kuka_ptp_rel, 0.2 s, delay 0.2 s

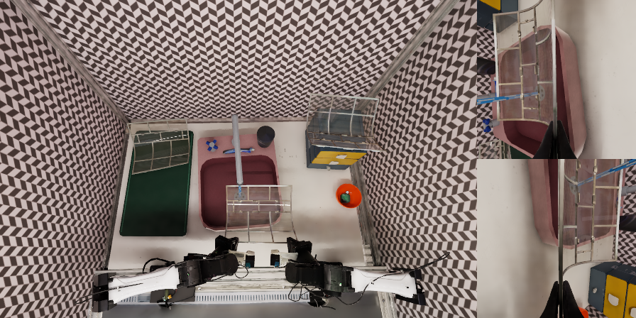R joints 84 40 43 -66 36 -21, 117 -162 178, 61 29 -73, 77 -2 64, 2. L joints -80 59 46 -37 -25 32, 123 41 179, 51 -49 -71, -80 4 -60, 2. Camera 89 27 1150, 35 0 -94, -1 -100 0

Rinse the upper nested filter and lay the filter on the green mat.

R: PTP_REL {A1 -0.53, A2 4.51, A3 1.13, A4 4.83, A5 -1.15, A6 -2.32}
R: GRIP(0.0)
L: PTP_REL {A1 -1.54, A2 -4.55, A3 -1.15, A4 -5.06, A5 -2.30, A6 -3.08}
L: GRIP(0.0)
